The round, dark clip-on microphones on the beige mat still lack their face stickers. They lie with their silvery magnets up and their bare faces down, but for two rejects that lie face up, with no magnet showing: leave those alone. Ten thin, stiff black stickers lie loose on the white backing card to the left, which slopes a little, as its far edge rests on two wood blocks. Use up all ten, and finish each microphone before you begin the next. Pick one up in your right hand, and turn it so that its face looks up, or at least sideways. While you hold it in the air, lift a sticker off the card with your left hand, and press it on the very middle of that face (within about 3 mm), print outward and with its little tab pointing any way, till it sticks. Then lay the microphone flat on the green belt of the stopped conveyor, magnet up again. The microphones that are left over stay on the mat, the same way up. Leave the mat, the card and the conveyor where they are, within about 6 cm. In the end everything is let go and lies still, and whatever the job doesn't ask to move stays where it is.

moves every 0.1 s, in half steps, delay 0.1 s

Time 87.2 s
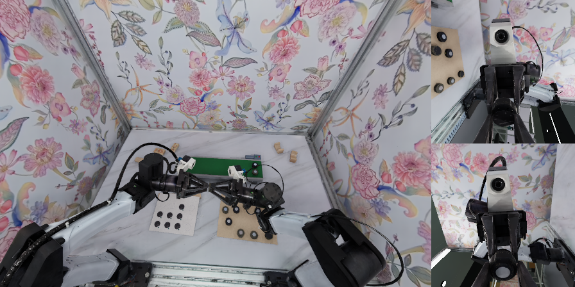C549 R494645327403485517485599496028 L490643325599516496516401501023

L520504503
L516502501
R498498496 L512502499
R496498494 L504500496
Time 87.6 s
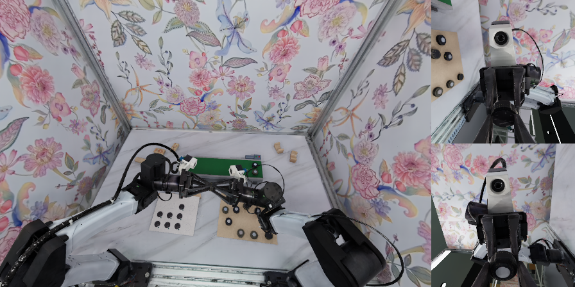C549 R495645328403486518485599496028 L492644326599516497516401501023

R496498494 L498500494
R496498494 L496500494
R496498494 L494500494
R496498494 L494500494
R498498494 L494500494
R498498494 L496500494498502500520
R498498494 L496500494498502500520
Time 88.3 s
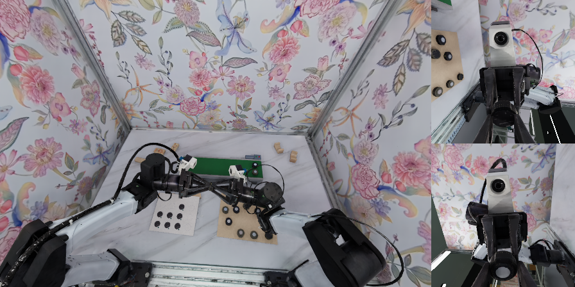C549 R494645328403485519484599496028 L492644327599516497516401501027

R500498496 L496500494500502500513
R506498506 L496500494
R509498509 L496500494
R508498507 L498500494
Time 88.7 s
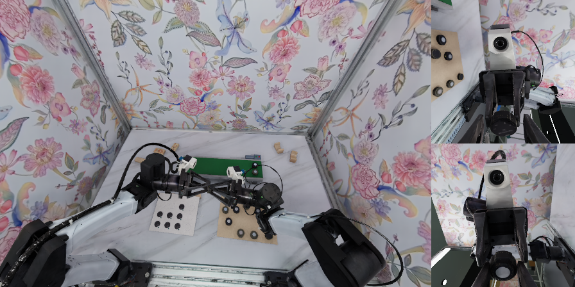C549 R493645326402486516485599496028 L492644326599516497516401501043

R506498506 L496500494
R506498506 L494498494
R504498504 L486498495
L482498497
L484500499
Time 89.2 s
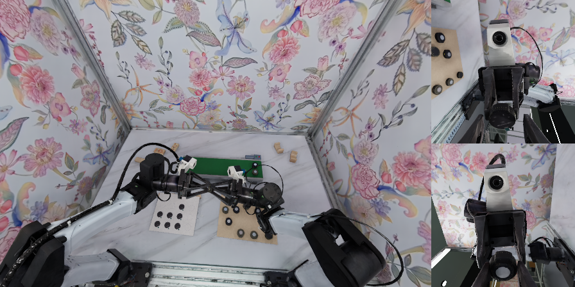C549 R494645326402486517485599496028 L491643326599515496515401500043

L484504499
L484504499
L482504499
L482504499
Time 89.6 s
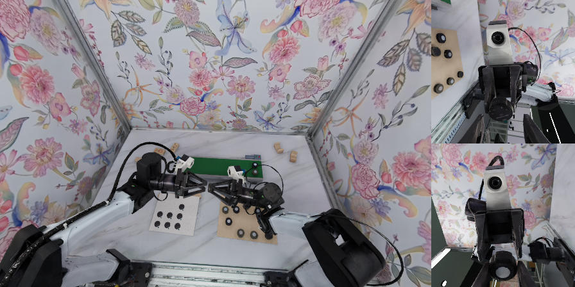C549 R494645326402486517485599496028 L488642326599515496515401500043

L484504497
L488506499
L492506498
L496508498
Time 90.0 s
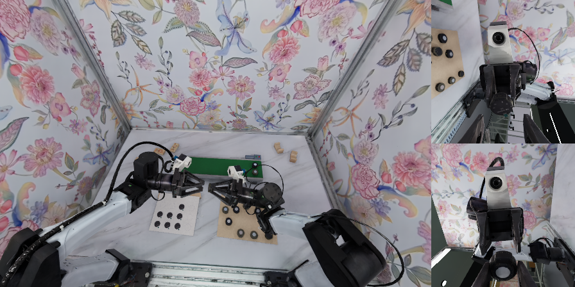C549 R494645326402485517485599496028 L487642326599515496515401500043

L496506498
L496506500
L496506500
L498506500
L498506498
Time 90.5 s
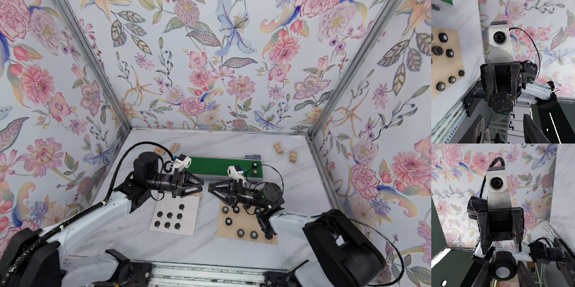C549 R494645326402485517485599496028 L486642326599515496515401500043

L500504498
L500504498
hold
hold
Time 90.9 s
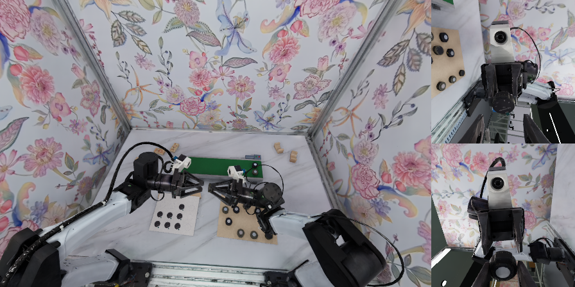C549 R494645326402485517485599496028 L486642326599515496515401501043

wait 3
R504502502505500490500 L496502500502498508493
R508504502509498481500 L492502500505498514493
R516508507516496467500 L484504503510494525500
R519514511519492457500 L479498511514492531500
R523522523519490449500 L469508514514490537500
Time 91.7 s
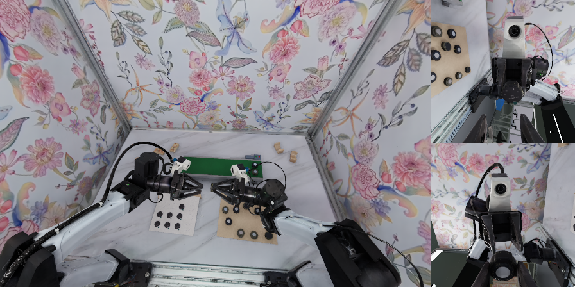C549 R497643328402495518496600504028 L485643325597524496524403499037

R530536526515488445500 L463526512513488543500
R536554534508488439500 L457550511509488546500
R542566537502486438500 L453560511507488548500
R544570539498486440500 L451564513507488546500
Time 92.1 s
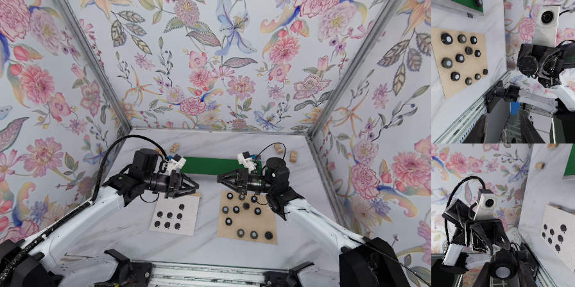C549 R503643336403515520518597515028 L480647325592539501539408496037

R547580541494486442500 L453564515507490544500
R535574522491486454500 L463550514506492536500
R536568524491488456500 L465552516504492536500
R538558532493488456500 L465558516502490536500
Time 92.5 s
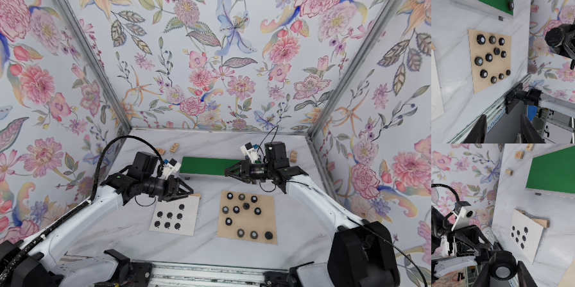C549 R510651345411542518545588517028 L473657326582557506557418496037

R532542532496490464500 L471552518500492532500
R534546538494492460500 L471560516498490534500
R536552538491490458500 L469570514496490536500
R530544534492492464500 L473562512498492532500
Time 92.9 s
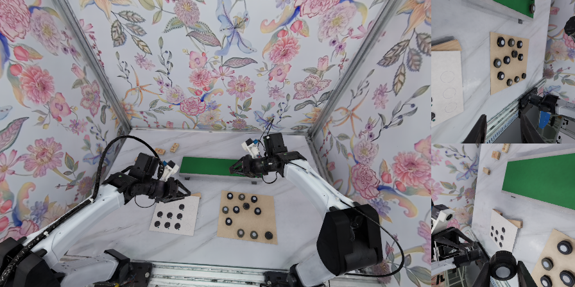C549 R515656354421559517562576520028 L469663328573568510568427498037

R534550538492492462500 L471572510496492534500
R538554538489494459500 L470580506494492538500
R530544536490494465500 L474572506494494534500
R533552540490494463500 L472574506494492536500
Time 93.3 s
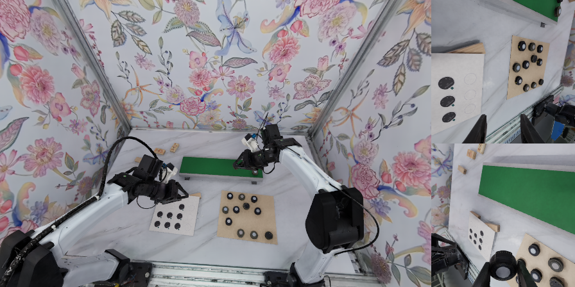C549 R521661363434573517575562522028 L466672328562577511578437501037

R536558538487494459500 L470576508494492538500
R530550534488494465500 L474568506494492534500
R532558534488494463500 L474574508494492534500
R534564532487494459500 L475576510494490536500
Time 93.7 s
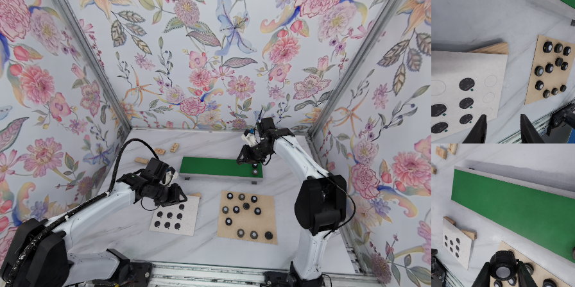C549 R525666370447583516584549523028 L463680329552585510585448504037

R528556528488494465500 L479566509496492532500
R528566528488494463500 L481562511496490534500
R525568522488494463500 L483554511498490534500
R519564521488492465500 L485550511498490532500
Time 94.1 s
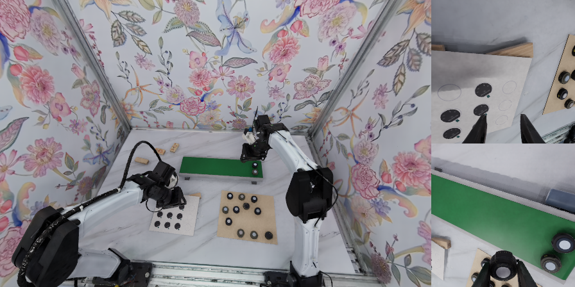C549 R531673378464592516592532523028 L461688329539592509592460506037

R513564513488492465500 L485540513498490534500
R506560504490492465500 L487528515500488532500
R504554498490492469500 L491520517502490530500
R500544494490494475500 L491512515502490526500
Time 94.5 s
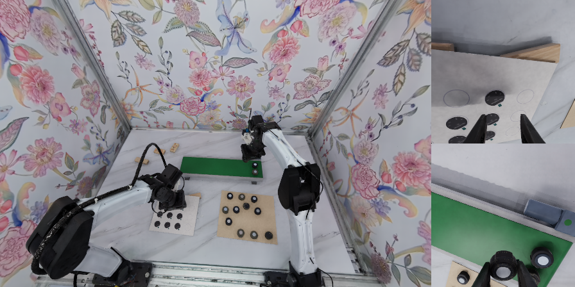C549 R534681383482597515596514526028 L460695329525596508596474508037

R500540496491496479500 L487512511500490528500
R500538494491496481500 L487512509498490530500
R498540492491496483500 L486514507498490532500
R493536488491496485500 L486512505498490528500
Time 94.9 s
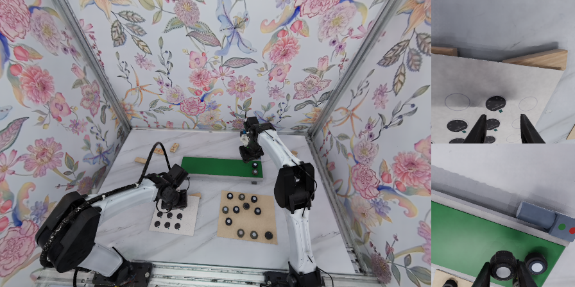C549 R535684384490598515596505527028 L461696330518598509598481509037

R489536489489496491500 L484510503498490528500
R489538489490496495500 L484510505498490530500
R489540489490498497500 L486508505500492526500
R489540489490498499500 L486506503499492520500
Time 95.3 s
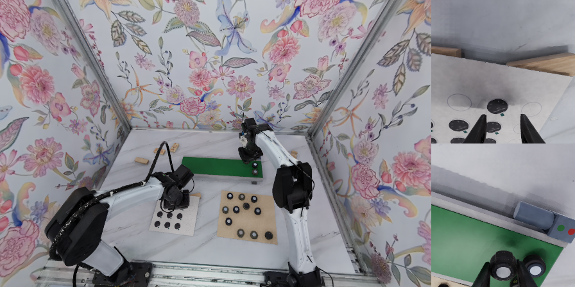C549 R536685384495599515596501528028 L461697330509599509599490511037

R487538489490498499500 L482504501499494516500
R487538487488498499500 L484504501499494514500
R487536485488498499500 L488504503499494512500
R487536485488498499500 L488504503499494512500
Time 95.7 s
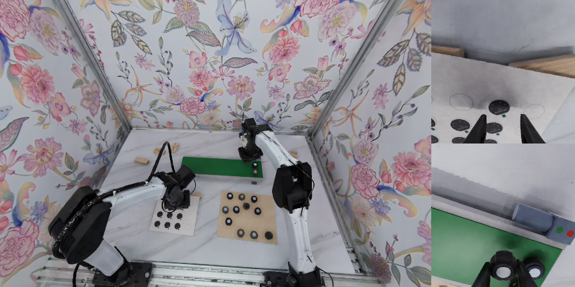C549 R536686385495599516596500528028 L460697330506599509599493512037

R487534485488498501500 L490504503499496510500
R487532485488498501500 L494502500498498506500
R487530485490498501500 L496500498
R489518489492498500500
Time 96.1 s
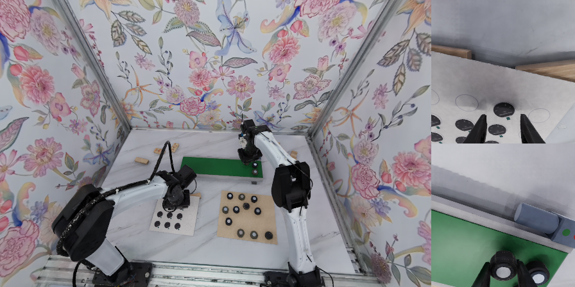C549 R535690384496599513596500529028 L458697331501600508599498514037

R493504490
R498500492
R502498496
hold
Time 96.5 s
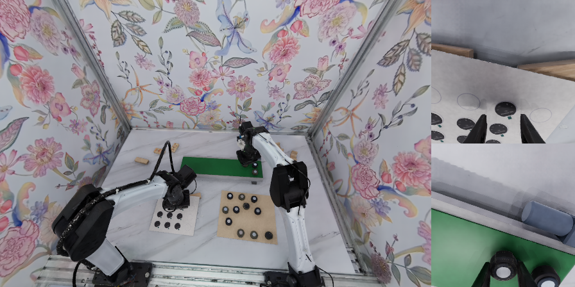C549 R534690383496599511596500530028 L458697330501600508599498514037

hold
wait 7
R500496500500502500514 L502504500
R500494500500500500513 L504506500
R500484500504498502508 L504508500
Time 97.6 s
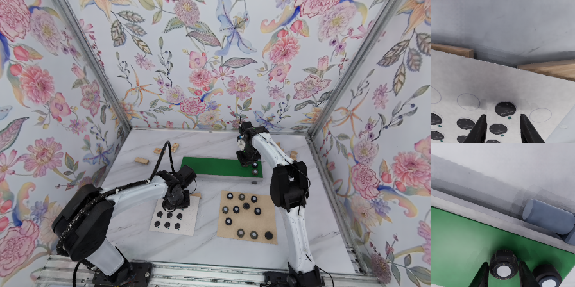C549 R534691382496599510596501530036 L458697330501600508599498514037

R502472504512498503500 L504508500
R504460494520494503500 L504508502
R505442482526492504500 L502508500
R506422472539490508508 L502508500
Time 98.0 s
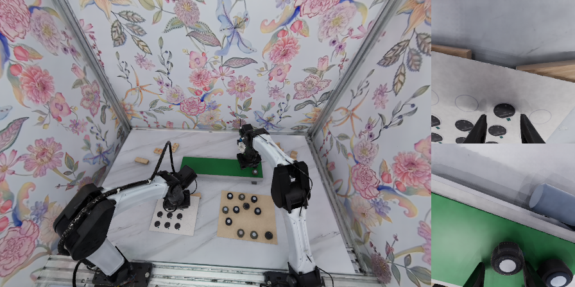C549 R535692376496600506595502531040 L459698331501600508599498514037

R506414470547488509508 L502508500
R501432490543492507505 L500508498
R501446490541492508500 L500508498
R501462482539492508500 L500508498
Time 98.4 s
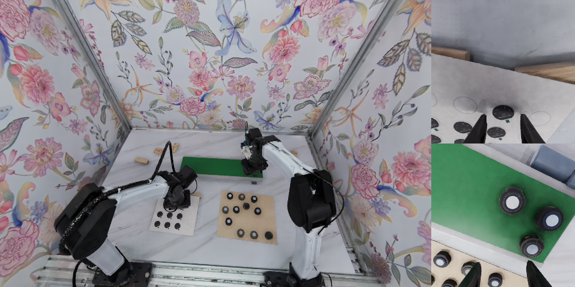C549 R537683367492598517594501535048 L459698331501600508599498514037

R506472460532492506500 L500508496
R503464458536492506500 L498508496
R502460464541490508500 L498508494
R502470460539490508500 L496508494
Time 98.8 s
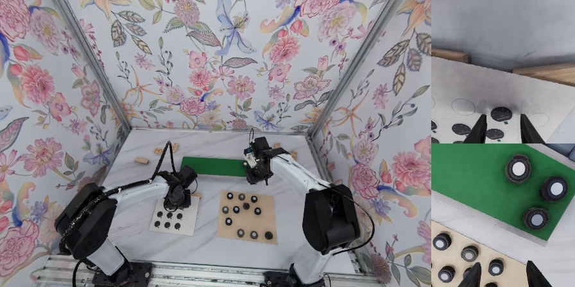C549 R540682354489596525593500538048 L459699331502600509599497514037

R499480456532490506500 L496508494
R497490456528490504500 L498506496
R497494458524490503500 L498504498
R499506456516490501500
